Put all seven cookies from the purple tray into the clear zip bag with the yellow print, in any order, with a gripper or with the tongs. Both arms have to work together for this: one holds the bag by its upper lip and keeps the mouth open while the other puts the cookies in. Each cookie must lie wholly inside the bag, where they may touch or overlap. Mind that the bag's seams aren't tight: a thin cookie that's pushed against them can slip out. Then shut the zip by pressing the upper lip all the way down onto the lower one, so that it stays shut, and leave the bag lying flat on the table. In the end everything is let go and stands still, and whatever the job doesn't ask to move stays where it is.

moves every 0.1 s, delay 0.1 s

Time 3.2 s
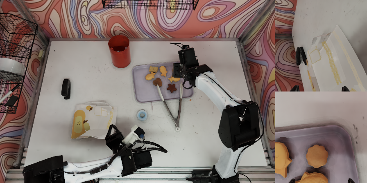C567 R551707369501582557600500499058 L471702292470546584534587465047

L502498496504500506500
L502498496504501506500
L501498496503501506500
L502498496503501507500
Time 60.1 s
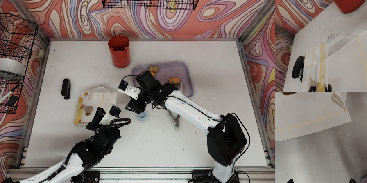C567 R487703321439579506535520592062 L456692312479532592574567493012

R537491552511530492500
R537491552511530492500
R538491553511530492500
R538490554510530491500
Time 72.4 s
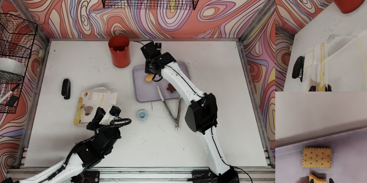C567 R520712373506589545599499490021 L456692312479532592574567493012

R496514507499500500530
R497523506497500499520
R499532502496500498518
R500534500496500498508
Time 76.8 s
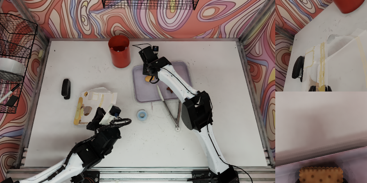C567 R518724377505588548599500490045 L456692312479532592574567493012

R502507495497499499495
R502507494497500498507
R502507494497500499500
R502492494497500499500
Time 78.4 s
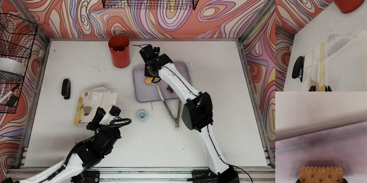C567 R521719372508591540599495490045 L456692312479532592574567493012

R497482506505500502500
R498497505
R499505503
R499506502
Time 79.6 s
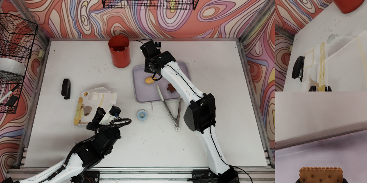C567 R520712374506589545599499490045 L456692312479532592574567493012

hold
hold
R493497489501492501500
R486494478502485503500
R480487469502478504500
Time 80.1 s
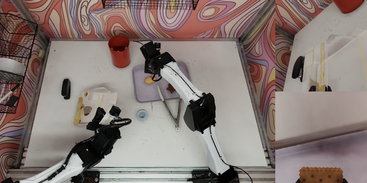C567 R520716372506590543600497492045 L456692312479532592574567493012

R470466473507474509500
R464453479511472512500
R466456479510471512500
R468464477508471511500
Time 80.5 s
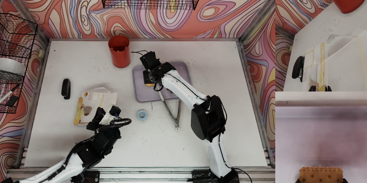C567 R515715361495590543599498515045 L456692312479532592574567493012

R469471474507471510500
R471474471506470509500
R470472470506470510500
R470469471506470510500
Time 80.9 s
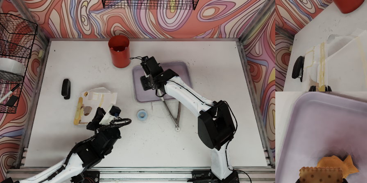C567 R510712354482588543593502536045 L456692312479532592574567493012

R470468471506470511500
R471469469506469510500
R472471466505469510500
R472471465505469510500
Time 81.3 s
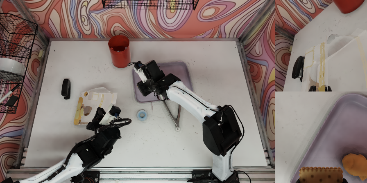C567 R503709347466586538580505560045 L456692312479532592574567493012

R472471464505469510500
R473471463505469510500
R474471461505469510500
R474471460504469510500
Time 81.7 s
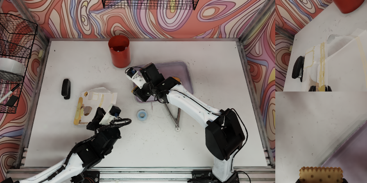C567 R495705337452583528558507581045 L456692312479532592574567493012

R474472459504469510500
R475472457503469510500
R476472455503469509500
R470479459502471509500
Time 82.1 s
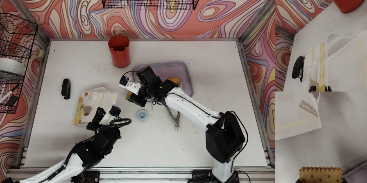C567 R488703328442580516534506594045 L456692312479532592574567493012

R463484464502474509500
R466486473502480509500
R465501483500487507500
R466515490498492504500
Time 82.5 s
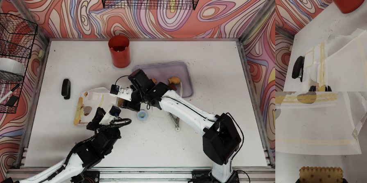C567 R478700320436577506513504599045 L456692312479532592574567493012

R464518496498495504500
R462514489498496504500
R461509482498498505500
R468507481498499504500 L501498502
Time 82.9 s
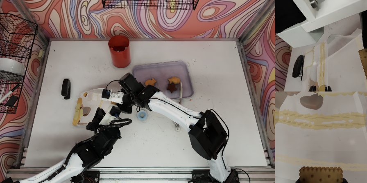C567 R468707319435576503508503600045 L456693312478533592572569492012

R476508485497499503500 L502497502502500498490
R484506491497500502500 L503496503502500497490
R494504498497501501500 L502497502
R498503499497501500500 L501497501
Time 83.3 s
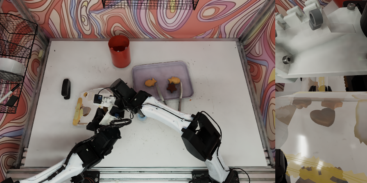C567 R461709315433574502506503600045 L456693312479533592573568492012

R499503499497501500515 L501498501
R499503499496501500515 L501498501
R499502498496500500510
R500501497496500500500
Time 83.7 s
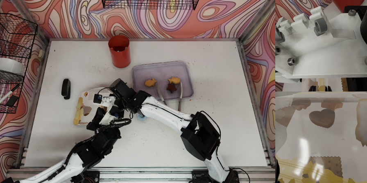C567 R460709315433575502507503600059 L456692312479533592574567493012

R500500497497500500500
R500500497497500501500
R510491503497500501500
R520482510497500501500
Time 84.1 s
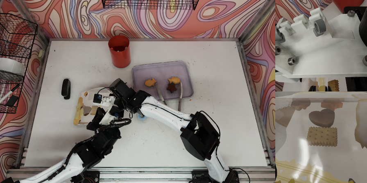C567 R460709315434575502507503600059 L456692312479532592574567493012

R524477511497499501500
R536473509
R545471505
R550469496 L498499500
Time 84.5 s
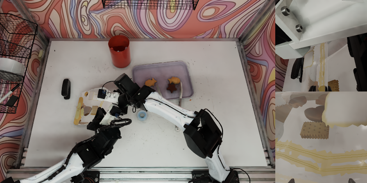C567 R466707319433574500508508599059 L457692312480533592574567492012

R538473492503497500500 L498499500
R535478498503499500500
R536482505503501499500
R543485510503503498500
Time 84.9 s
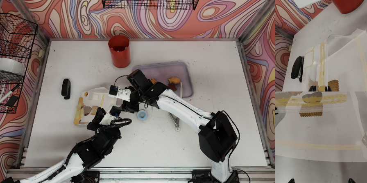C567 R477702319434576501511509599059 L457692312480532592574567493012

R534484508503502500500
R530486514504504499500
R527490519504506497500
R529493526504509495500
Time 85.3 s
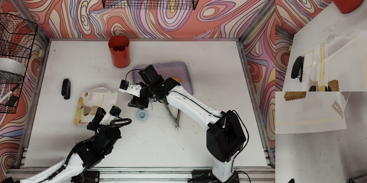C567 R489702325437578504519511598059 L457692312479533592574567493012

R524493522504508496500
R527493529505510495506
R528496532504511494506
R530498536503513493500
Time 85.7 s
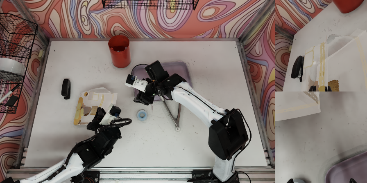C567 R496702331441581510528509595063 L457692312479533592574567493012

R525501529502511494500
R527506528501511493500
R528507528501512492500
R530505533501513492500
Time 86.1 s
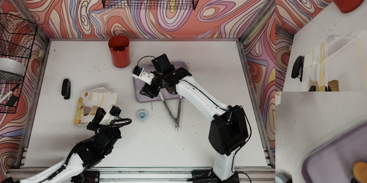C567 R504703341447583517541507591064 L457692312479533592574567493012

R526503528502511493500
R525502525501510493506
R521502520501508493506
R519502519501507494500
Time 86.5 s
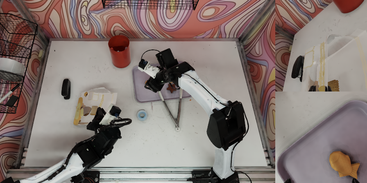C567 R511705349455586522552505585068 L456692312479533592574567493012

R517502516501506495500
R517502514501506495500
R515500512502505496500
R512499511502504496500
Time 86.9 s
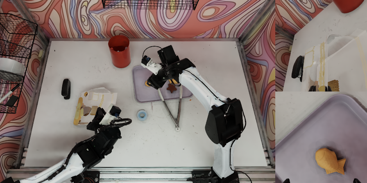C567 R515706354459588524557504582070 L456692312479533592574567493012

R511499510502503496500
R511499511502503496500
R512500510502503496500
R511499508502502497500
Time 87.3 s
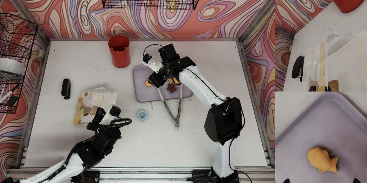C567 R517706356462589525560503580070 L456692312479533592574567493012

R509499506502501497500
R506498504
R505497504
R504497504
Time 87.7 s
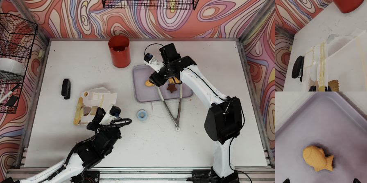C567 R518707357463589526561503579070 L456692312479533592574567493012

R504497504
R504498503
R503499502
R502499501
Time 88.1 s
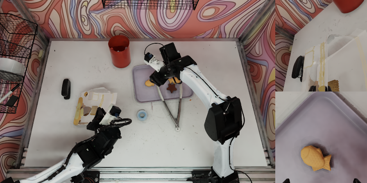C567 R519706358464589527562501578070 L456692312479533592574567493012

hold
hold
hold
R492512500500498501500
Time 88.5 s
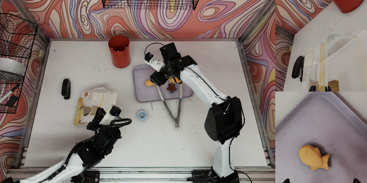C567 R519706358465590527562500579070 L456692312479533592574567493012

R484525500500495501500 L499500501499501499490
R484527500500495501500
R485533498499495500500
R483534495499495501500 L501502501498502499490
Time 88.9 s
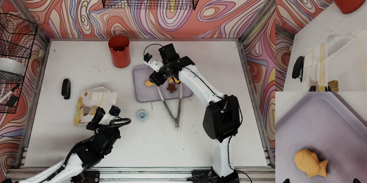C567 R518711360465589527561499580070 L456691312479532592574566493012

R484534496499496501500 L500502501497502498490
R486536496499497501500 L500501502497501498490
R490533496 L500501501498501497490
R492530496 L501502501498501497490
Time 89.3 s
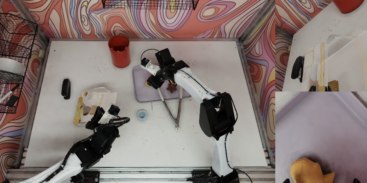C567 R516720360465590526559500581070 L456691313481534592575566491012

R492520496 L500502500498501498490
R492513496 L501503500
R493508495500498502495 L501503499
R494509494499498501495 L501503499
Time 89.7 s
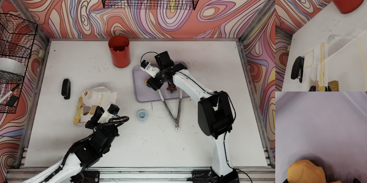C567 R516724360464589527559499581069 L456691313481535592575565491012

R494509493498498501495 L501503499
R495509493498499501495 L501504499
R495509493498499500495 L501504500
R497508493498499500495 L500503500
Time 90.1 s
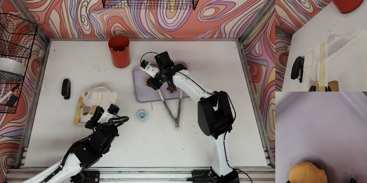C567 R515724361463589527558499581062 L456691313481535592575565491012

R499508492498500499495 L500503500
R500508493497500498495 L501503499
R502508493497500498495 L501503499
R502508493497500497495 L501503499
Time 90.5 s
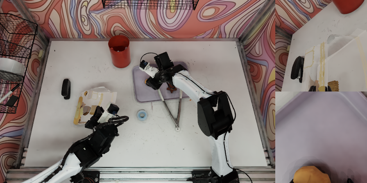C567 R513724360461588528557500582055 L456691313481535592576565491012

R503508494497501497495 L501503499
R504508494497501497495 L501503499
R504508494497501497495 L501503499
R504508495497501497507 L501503499
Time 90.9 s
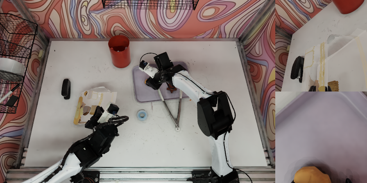C567 R513724360461588528557500582053 L456691313481535592576565491012

R504508495497501497500 L501503499
R504508494497501497500 L500503499
R504508494497501497500 L500503499
R504497495497501497500 L500503499
R504489494497501497500 L500503499
R503482495498501498500 L500503500
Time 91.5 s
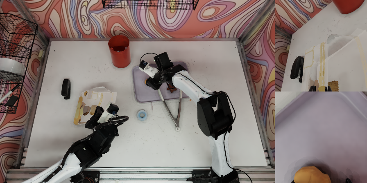C567 R513724360461588527557500582053 L456691313481535592576564491012

R503482497 L500503500
R503477499 L500503499
R503472501 L500503499
R502469503 L500503499
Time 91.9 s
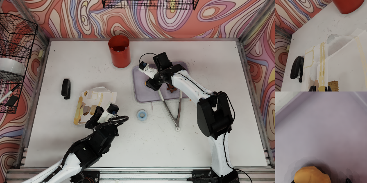C567 R513724358463590524557501582053 L456691313481535592576564491012

R501467505 L500503500
R500464508504501502500 L500502499
R499462510505501503500 L500502499
R498460511506501503500
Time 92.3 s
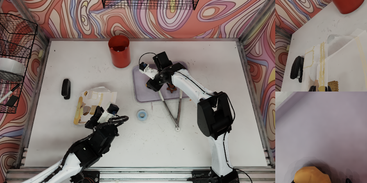C567 R514723356465592520557503582053 L456691313481535592576564491012

R498461511506501503500 L500502500
R498464511506501503500 L500502500
R498466512506501503500
R498468511507501503500
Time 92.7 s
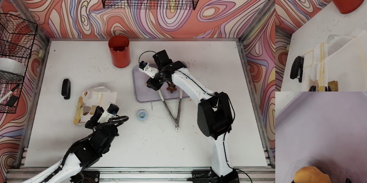C567 R514721356465592519557504582053 L456691313481535592576564491012

R498469511507501504500
R498470511507501504500
R498471511507501504500
R498471511506501504500
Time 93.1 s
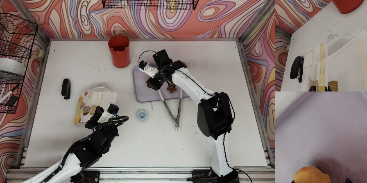C567 R514720356465592520557504582053 L456691313481535592576564491012

R498473510506501503500
R499479508505501503500
R501490503
R502501501
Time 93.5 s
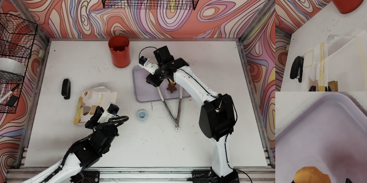C567 R513712358463589525557500582053 L456691313481535592576564491012

R501507500
R501508499
R501508499
R500507499
R500508499
R500508498
R501507499
R501507498
R501507498
R500507498
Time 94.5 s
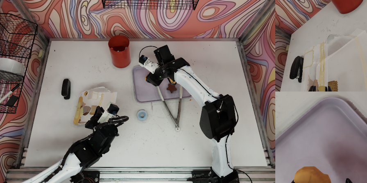C567 R513711359462589526557500582053 L456691313482536592576564490012

R500505499
R500504499
R500504499
R500502500
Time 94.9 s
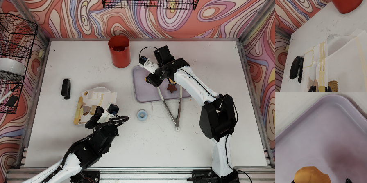C567 R513712358462589526557500582053 L456691313482536592576564490012

hold
hold
hold
hold
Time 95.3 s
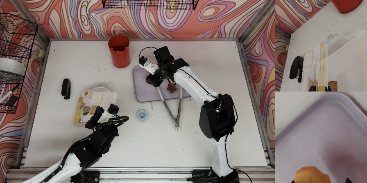C567 R513713358463589525557501582053 L456691313482536592576564490012

hold
R490493489500497502500
R481488478501495504500
R475483470501494505500
R469472465503492507500
R463457468507491510500
R465452471508492511500
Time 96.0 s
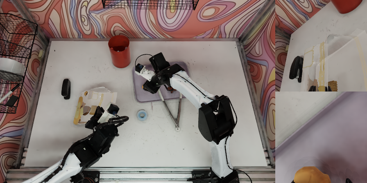C567 R508716349461590518552505585053 L456691313482536592576564490012

R467454472508493511500
R468460470506493510500
R469464469505493510500
R468464468505493510500
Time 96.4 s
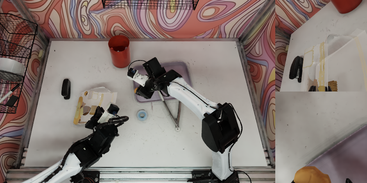C567 R498708340452586519544505589053 L456691313482536592576564490012

R468463467505493510500
R469461468506493510500
R465466471505493510500
R462472474505494510500
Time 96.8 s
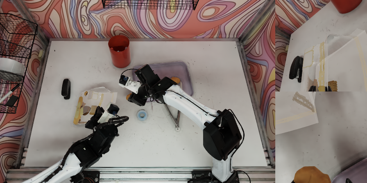C567 R488704329446583516537506593053 L456691313482536592576564490012

R462477478505495509500
R461488488504497508500
R462497497503499506500
R464505505503500504500
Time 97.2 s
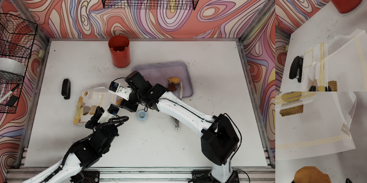C567 R477701322441579514531507595053 L456691313482536592576564490012

R472504507503501503500
R476501506503501503500
R478496506504501503500
R477496507505501503500
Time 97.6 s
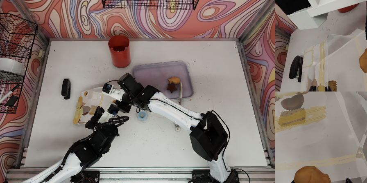C567 R470706323440579513530508595053 L456692313481536591576565490012

R479499505504501502500
R481500503504501502500 L501497501
R482500503504501502500 L503496501
R484501502503501501500 L503495502502501497490
